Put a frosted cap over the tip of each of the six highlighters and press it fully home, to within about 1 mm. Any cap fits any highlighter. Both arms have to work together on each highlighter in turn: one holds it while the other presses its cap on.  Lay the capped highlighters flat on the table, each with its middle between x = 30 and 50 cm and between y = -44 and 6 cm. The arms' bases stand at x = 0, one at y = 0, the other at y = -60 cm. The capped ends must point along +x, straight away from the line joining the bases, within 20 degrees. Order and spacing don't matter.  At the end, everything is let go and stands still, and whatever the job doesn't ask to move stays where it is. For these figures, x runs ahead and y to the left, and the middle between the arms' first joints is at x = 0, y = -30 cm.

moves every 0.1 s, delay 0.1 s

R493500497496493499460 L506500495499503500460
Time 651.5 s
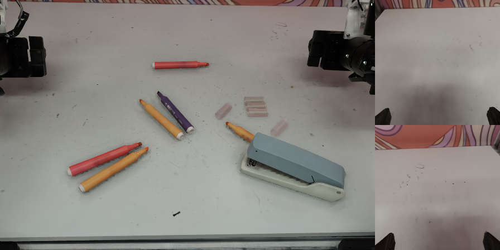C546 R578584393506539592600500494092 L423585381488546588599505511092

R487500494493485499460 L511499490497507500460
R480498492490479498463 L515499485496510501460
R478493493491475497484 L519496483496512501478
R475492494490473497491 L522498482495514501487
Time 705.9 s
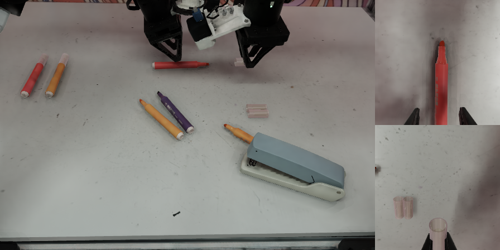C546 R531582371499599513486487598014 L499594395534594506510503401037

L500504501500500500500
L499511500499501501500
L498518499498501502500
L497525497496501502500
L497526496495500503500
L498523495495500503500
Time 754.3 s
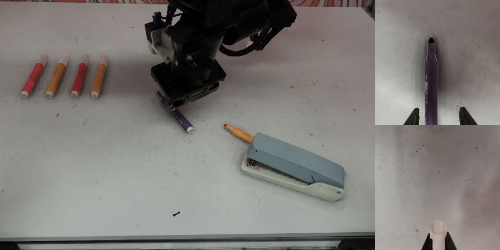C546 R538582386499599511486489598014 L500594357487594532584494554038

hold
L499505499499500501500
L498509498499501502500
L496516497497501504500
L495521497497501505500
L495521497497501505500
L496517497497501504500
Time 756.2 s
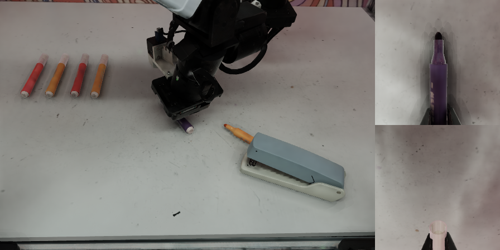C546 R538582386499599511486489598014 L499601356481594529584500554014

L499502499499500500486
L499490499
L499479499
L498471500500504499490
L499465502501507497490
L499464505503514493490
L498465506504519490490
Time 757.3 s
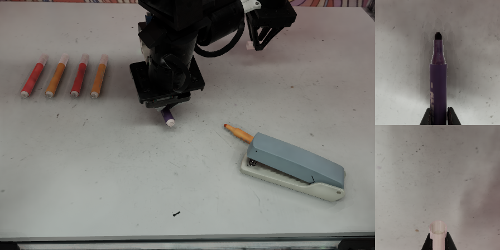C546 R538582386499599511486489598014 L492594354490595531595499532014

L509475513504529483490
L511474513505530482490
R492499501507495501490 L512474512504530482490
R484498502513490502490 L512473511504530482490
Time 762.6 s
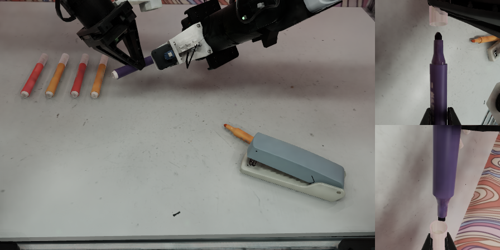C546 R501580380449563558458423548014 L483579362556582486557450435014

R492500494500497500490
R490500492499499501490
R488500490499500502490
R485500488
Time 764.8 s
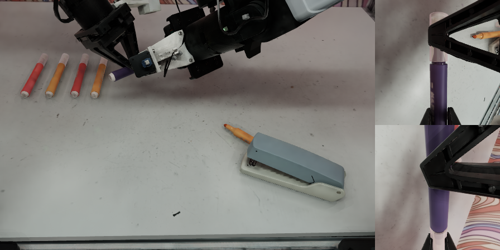C546 R494580374449563558462423550014 L482580361554583484558450436015

R488499492500493501490 L503499505
R488499493500493501490 L503499505
R489498493500494501490 L503499505
R489499493500494501490 L504499505
R489498493500494501490 L504499505
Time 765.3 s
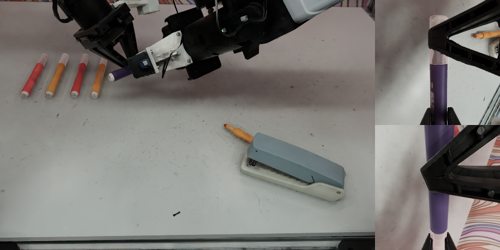C546 R494580374448563558462422550014 L482580361554583484558449437014

R489498493500494501490 L504499505
R489498493500494501490 L503499506
R489498493500494501490 L503499506
R489498493500494501490 L503499506
R490498493500494501490 L504499505
R490498493500494501490 L504499506
R495498498500495500490 L504499506503500498490
R501498502501497499490 L504499506503500498490
R504498504501498498490 L504499506503500498490
R507498506502498498490 L503499506503500498490
R508498507502498498519 L503499506
R508498507501498498519 L503499505
R521495508500500498517 L500503506503495502490
R543491519500506497500 L493507499500490506490
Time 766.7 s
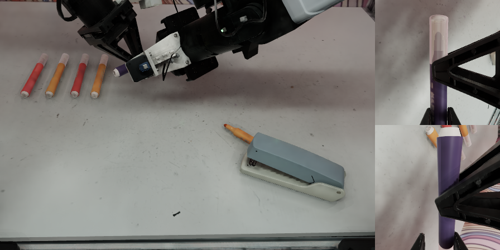C546 R491580372444562554458422546031 L484579365556582490558452434014

R554489523500509496500 L490509498500488507490
R556492517498517493500 L485511499502484511490
R551498508496524490500 L483513502502482513490
R546506500492529487500 L482516503502479515490
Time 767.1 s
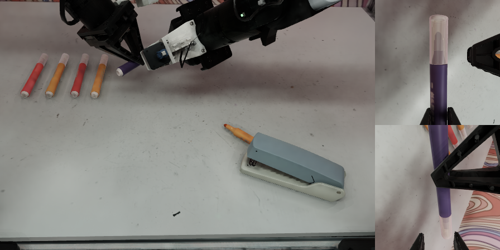C546 R497576374444563554458422548032 L483581369555584503569458441014

R547510498490535486500 L480518505502477516490
R549508501489539486500 L479520506502476517490
R549501504491541487500 L478519507502475518490
R550500505491542487505 L477519508502474518490
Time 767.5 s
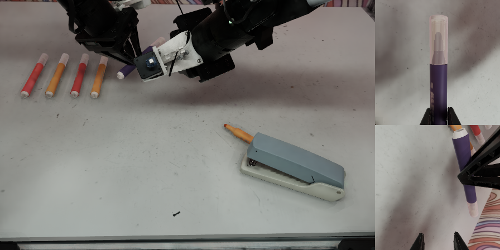C546 R500579367461575553461434564032 L481585373543588519583469455014

R552504503490542486505 L476519507501474519490
R553509500489541485500 L474520506500474519490
R554512498488541484500 L473521506499474520490
R555512495487540484500 L472525506498474521490
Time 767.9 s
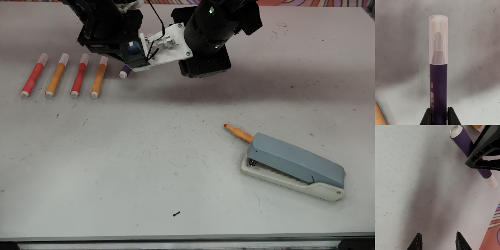C546 R503579363480584551476445580036 L478587378528590532594480474014

R554510495488540485500 L471528506496474522490
R554508494488539486500 L474529505496477520490
R553508492488538486500 L475529502495481518490
R553507491487537486500 L477532495495487515490
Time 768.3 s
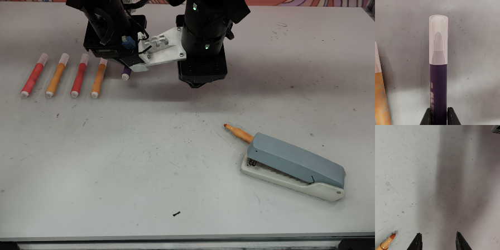C546 R507582359495591541494458591036 L476592382513592536599489493014

R551506489487536487500 L479535492495492513490
R550506488486535488500 L482528490495496511490
R549505487486535488500 L483524487494498511490
R548505488485535489500 L483521485493498511490
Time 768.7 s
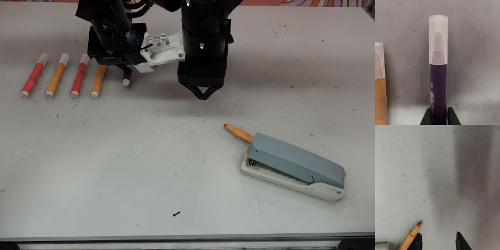C546 R511584353508597524518475595036 L475596384507592538600492501014

R548504488485535490500 L483519485493499511490
R548504487485534491500 L483520484492499511490
R547504486485533492500 L483520484492499511490
R545504485485532493500 L484518483492500510490
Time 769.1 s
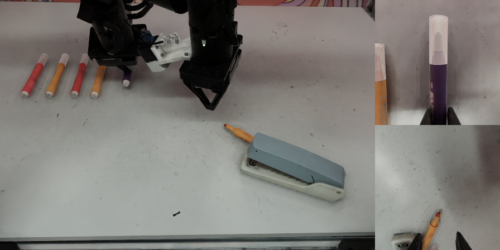C546 R515586348511599507543489590036 L474598384504592538600494502014

R544505485484532493500 L487512485493500508490
R542510488486525490500 L490507488495500505490
R541513490489517487500 L494503493497500503490
R539515492491511484500 L497502496
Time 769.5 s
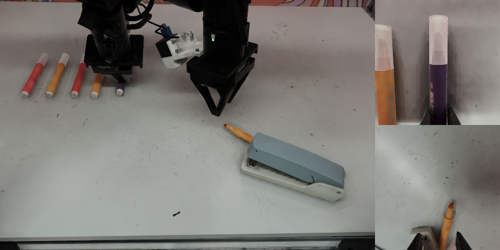C546 R517587346506600494559501581036 L471601381499594534600500503014

R538515495492509483500 L499501498
R538514497493507483500
R538511498494507484500
R537509499495506484500
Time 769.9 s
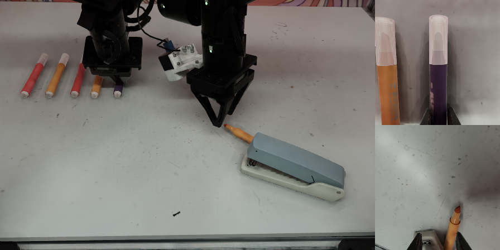C546 R518592344510599487561504579036 L470601381498595532600502503014

R537508499495506485500
R537506499496506485500
R537503500497506486500
R536501501497506486500
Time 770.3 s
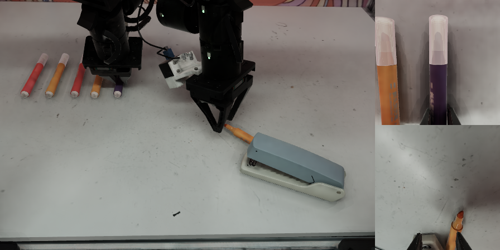C546 R519594343512598485561505579036 L470601381498595532600502503014

R536501501498506486500
R536501501498506486500
R536501501498506486500
R534501500498505487500
R528500498498503489500
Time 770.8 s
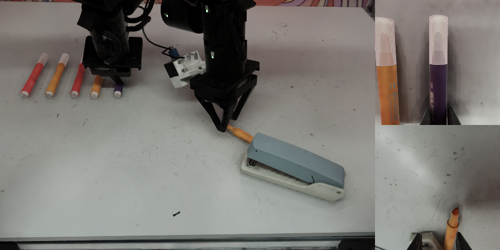C546 R523594344515597484565503576036 L470601381498595533600502503015

R518499497498500492500
R509498498499499495500
R504499499
hold
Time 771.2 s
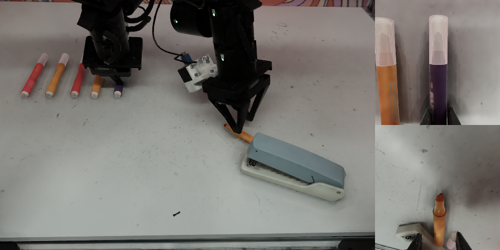C546 R527594343522596482566499575036 L470601381498595533600502503015

hold
R498499501
R498499500
R498499501
R498499501
R498499501
R498499501
R498499501
R498499501
R499505500499500500495 L501499500500500499519
R500511500498500498495 L500498500500500500519
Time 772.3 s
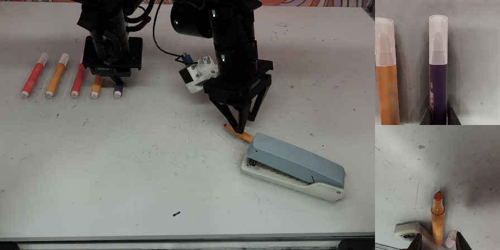C546 R528594343523596482566499575035 L470601381498595533600502502016

R502517498496500496500 L500498500500500500516
R503522496494500495500
R503519497495500496500
R502515498497500497500 L500498501
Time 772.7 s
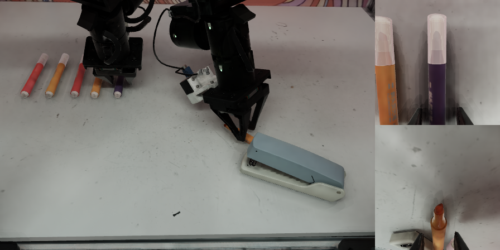C546 R529600342528593476565499576032 L470601380498595532600501502032

R500508500 L500495501
R499504501 L500493501
R499503501500500500486 L500485501
R499503501500500500486 L500477501
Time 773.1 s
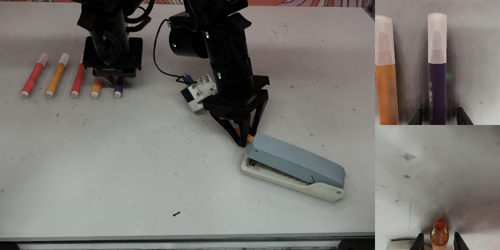C546 R530601341529592475565500576026 L470601380498595532600501502032

R499503501500500500492 L498468501
R499503501 L498459502
R499503501 L495453502504500498500
R499503501 L492451501504500498500
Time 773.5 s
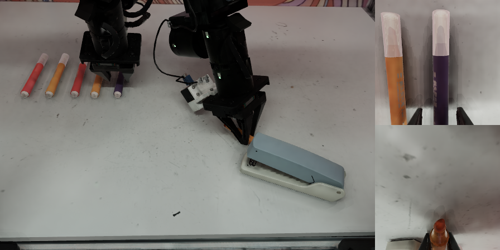C546 R530601341529592475565500576019 L469596379497595530600503502032

R499503501500500500481 L493463501503500498500
R499503501500500501481 L495474502
R498503500500500501486 L496483503
R498503500500500501486 L497486504
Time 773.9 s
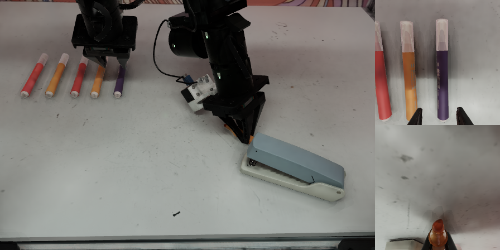C546 R530601342530592475565499576014 L468590378497595530600503501032

R498502500500500501486 L498485506503499499500
R495494506 L499485507503499498500
R492486511 L499486506503499498500
R486480523 L500488505503499499500
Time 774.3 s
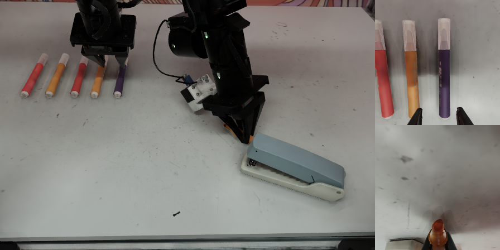C546 R529601342530592475565499576014 L468589378498595530600502501032

R485475530500502501490 L500493502
R494477520 L501498501
R501481509497508498490
R504484499496513498490
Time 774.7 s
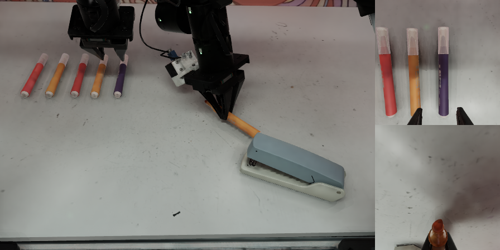C546 R521598354524595479567499574014 L468586379499595532600501502032

R500485500498520500490
R497486502500525501490
R495487502500528501490
R493488503499529500490
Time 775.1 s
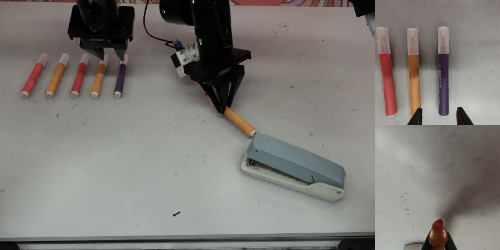C546 R520596356518595475581501559014 L468586379499595532600501502032

R491490504498530500490
R492491504497530500490
R493490503496530499490
R493489503496530499490
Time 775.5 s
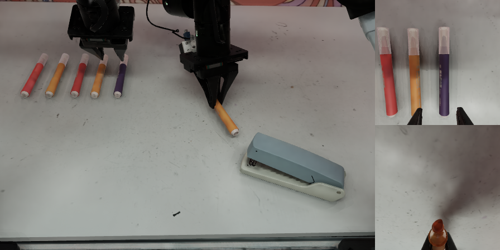C546 R517597359509596472592502539014 L468586379498595532600501502032

R492488503496531500490
R492488502496531500490
R491489503496531499490
R490490505496531499490
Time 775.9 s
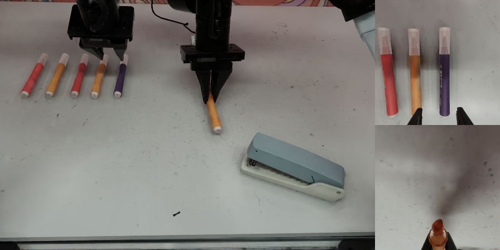C546 R514597362501595469599503512014 L468586379498595533600501502032

R489492506495530498490
R490493506494530497490
R491496506494527497490
R494498502493524497490
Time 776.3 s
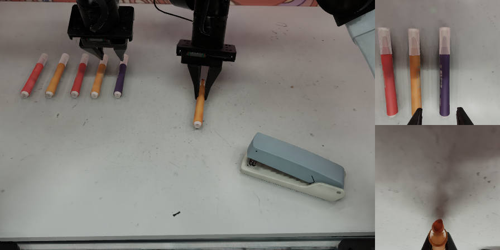C546 R510598365493594467599502485014 L468586379498595533600501502032

R498496499494517498490
R499496498496511499490
R500495499498507499490
R500497499499504500490
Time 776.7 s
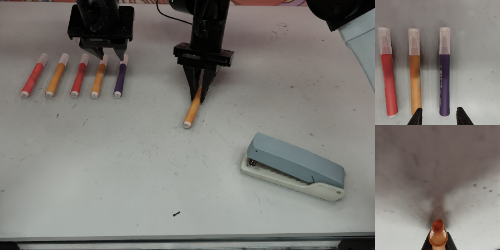C546 R509600365490593464596499470014 L468586379498595533600501502032

R501500499499503500490
R501503498
R503503496498503499490
R503502496498502499490
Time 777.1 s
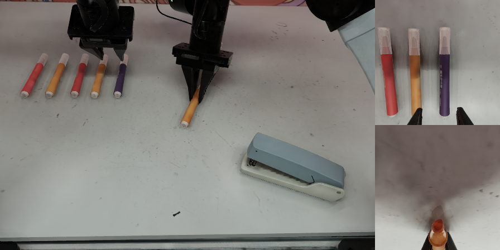C546 R508601366488593464595501469014 L468586379498595533600501502032

R503501497
R504501497
R504501497
R504501497
R504501497
R504501497
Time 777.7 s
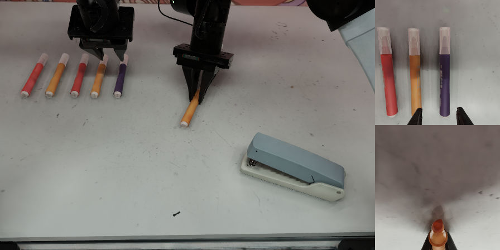C546 R508601366487592464595501468014 L468586379498595532600502502032

R504501498
R504501498
R504501498
R504501498
R504501498
R504501498
R504500498500500498519
R504499498500500498519
R505492498500500498516
R507485496499500496500
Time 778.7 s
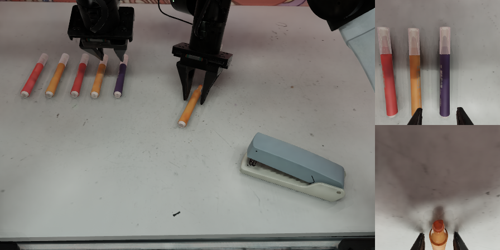C546 R507601366485592464594503466031 L468586379498595532600502502032

R512475493502496496500
R516466490504492496500
R520461486509486499500 L510500495501503499505
R524457483513479501500 L520500491502505498505
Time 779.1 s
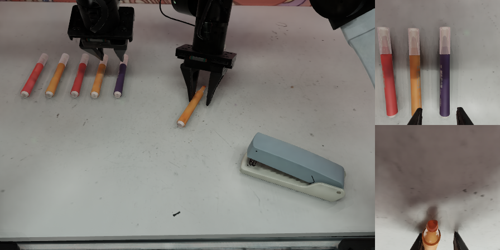C546 R512599364492593464595497470031 L468586379498595533600501502034

R525459482516475504500 L528501487502508498500
R521463488519473506500 L531501483502509498500
R520473490519472508500 L529502481502508498500
R520480492520471508500 L527502481502507498500
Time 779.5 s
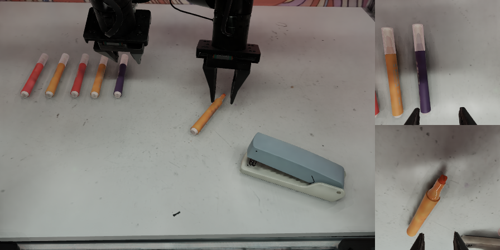C546 R520592356497596472599500489031 L477586377502594535600500494037

R519484492520471510500 L527501482502507498500
R518484494520471511500 L528499483503507497500
R517484496520471513500 L528500483503507497500
R517484497520471513500 L527500483503507497500
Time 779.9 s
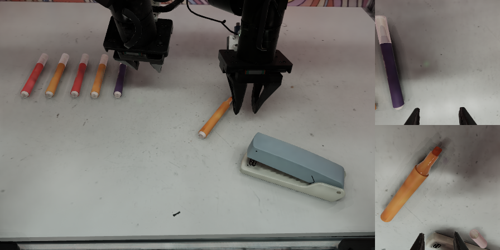C546 R530591348496599484598507518031 L488587371508593536599498484037

R518485497520471514500 L527500483503507498500
R518485497519471515500 L527501483503507498500
R517485497518471516500 L527502483503507498500
R515485496517471517500 L527503484502507498500
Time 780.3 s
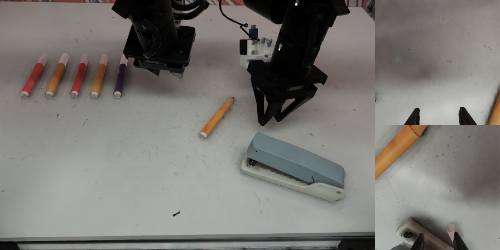C546 R539591343490599494591512539031 L497586367513591538597496476037

R513487494515471517500 L525505485502507498500
R512489492513471517500 L523507487501506499500
R503489497510477514500 L516505492501504499500
R497495499505483510500 L509507496
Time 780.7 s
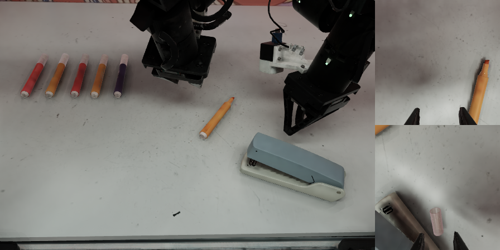C546 R547591338479598499579518558031 L505587362518591538595495469037

R492500500501488507500 L504506499500501500500
R493505499497492505500 L502507499
R494507498496494504500 L501508498499500501500
R495504499497496504500 L501507498
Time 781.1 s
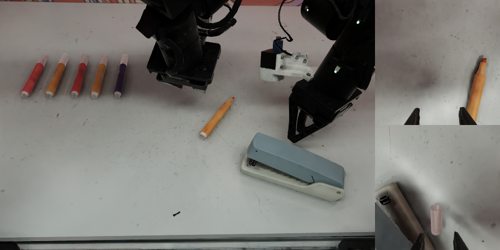C546 R548594336476597493572522565031 L506589362518591538595495468037

R495499502499497504500 L500508497499500502500
R494495503501497504500 L500509497499501502500
R494493504502497504500 L500510497499501502500
R493492505502498505500 L500510498499501502500
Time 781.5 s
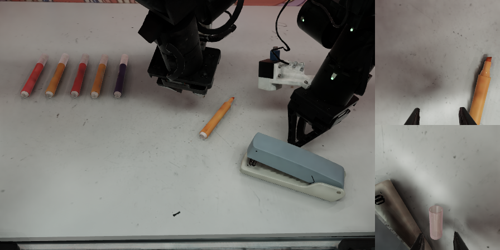C546 R548596336477597490572524566031 L506592361516592536595496468037

R493492505502498505500 L500508498499501502500
R493492504502498505500 L500505498
R494492505502498504500 L500502498
R496493505502499503500
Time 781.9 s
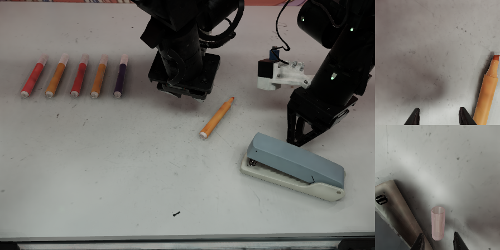C546 R547596335475596489570526567031 L506594361515592535595497468037

R497493505503500502500
R498494504
R499496503
R499497502
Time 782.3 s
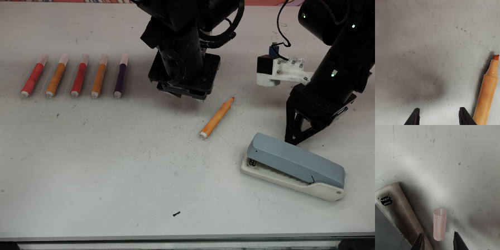C546 R547594336473596491569526567031 L506594361515592535595497468037

hold
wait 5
R499504499497500499500
R497507499494499498500
R498514496490499496500
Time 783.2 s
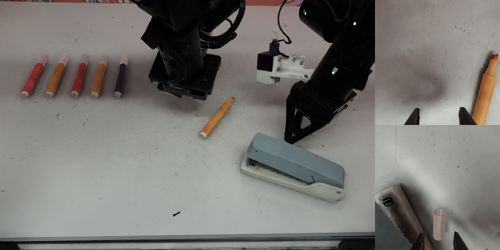C546 R546594337473596492569525567031 L506594361515592535595497468037

R500521491487500495500
R503521487487500496500
R503518488490500496500
R502511491493500498500
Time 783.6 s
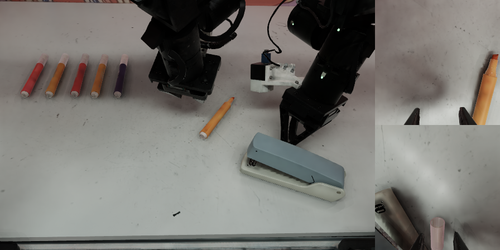C546 R546598337476596483570529566031 L506594361515592535595497468037

R502508492495500498500
R502506493496500499487
R501505494496500499487
R501505494496500499492
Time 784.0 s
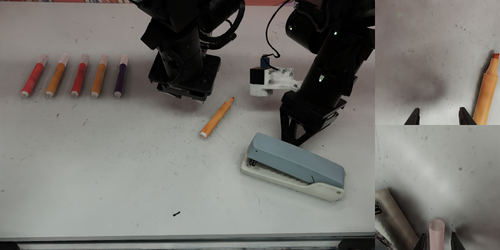C546 R546599336477596482570529565020 L506594361515592535595497467037

R501506493496500499500
R501505494496500499500
R501503495497500499500
R501502496498500499480
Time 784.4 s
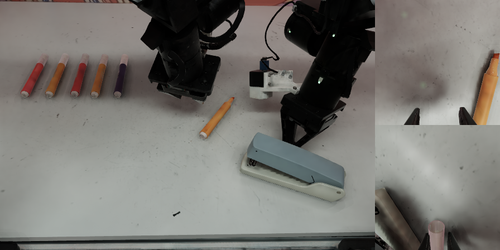C546 R546600335478595480570530564019 L506594361515592535595497467037

R501501496498500499480
R501501497499500500486
R501501497499500500486
R501501497499500500486
R501490497
R501478498
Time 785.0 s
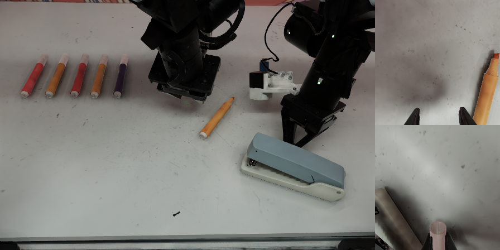C546 R546600335478595479570531564014 L506594361515592535595497467037

R502470508501498499490
R502463522504497499490
R505467535506494498490
R510475540507492496490
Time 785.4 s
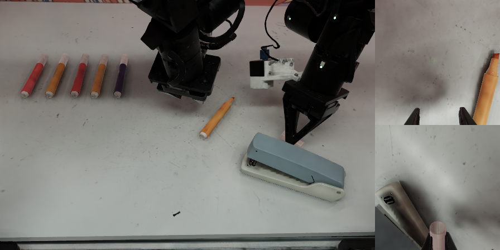C546 R545592339478595479569531565014 L506594361515592535595497467037

R516484541505490494490
R517488542505489493490 L505498497500502500500
R517486543506488493490 L510497495500504500500
R517485545507488493490 L514496492500506500500
